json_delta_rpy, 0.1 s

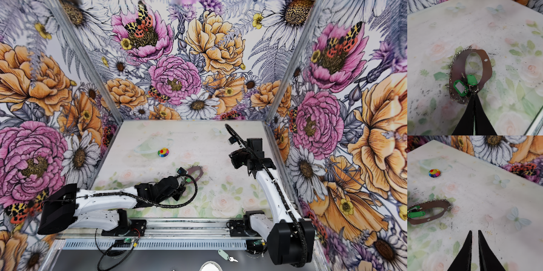R 298 -224 189, 61 41 -67, 56 -83 0, 11. L 185 28 92, 58 -47 -67, -63 -78 -1, 2. Camera -149 -83 875, 65 1 -76, 0 -100 0

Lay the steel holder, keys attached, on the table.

{"left": {"position": {"x": -0.2, "y": -0.3, "z": -0.1}, "grip": 0.00}}
